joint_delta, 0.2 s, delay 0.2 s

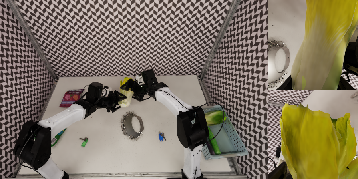R joints 23 112 93 -23 -35 51, 449 -6 186, 33 76 -56, -4 -58 -81, 92. L joints -26 97 67 -4 34 -70, 385 17 182, 37 -80 -47, 22 -41 88, 64. Camera -109 -48 883, 64 0 -77, -1 -100 -1

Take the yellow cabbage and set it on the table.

R447399435431493467501 L562535500496542561482
